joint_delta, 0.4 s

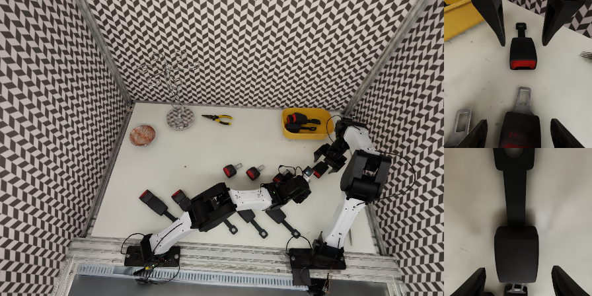R joints -16 122 96 -71 -6 32, 367 -391 47, -10 12 -99, -75 -66 -1, 71. L joints -69 138 102 3 -17 -11, 282 -277 54, 55 -63 -55, -75 -66 0, 64. Camera -117 49 971, 53 0 -85, 1 -100 0

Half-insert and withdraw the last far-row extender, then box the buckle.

R500526483538502511501 L494535497519481483501
